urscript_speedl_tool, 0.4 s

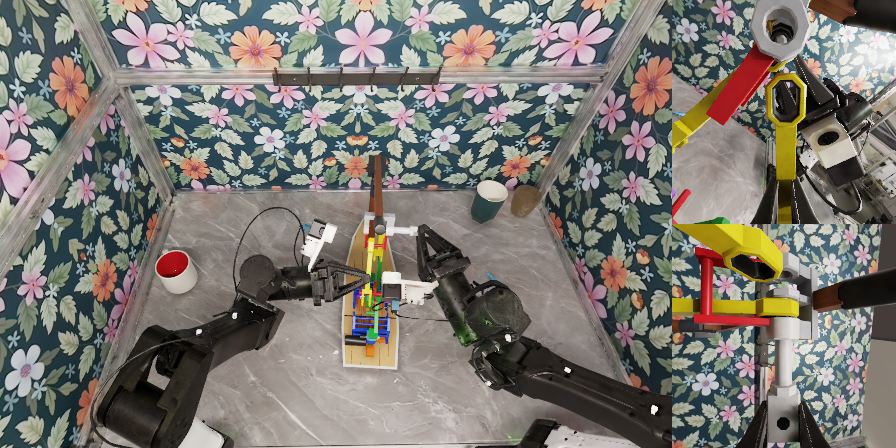R 156 556 423, -37 -23 90, -3 -96 -26, 21. L 49 617 372, 99 -12 1, -8 -71 -70, 11. Camera 900, 0 78 63, 100 0 0

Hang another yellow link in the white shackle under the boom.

speedl(in_tool([-0.002, 0.000, 0.000, 0.01, -0.02, 0.02]), a=5) # right
rq_move(228) # right
speedl(in_tool([0.020, 0.003, 0.007, 0.00, 0.00, 0.01]), a=5) # left
rq_move(255) # left
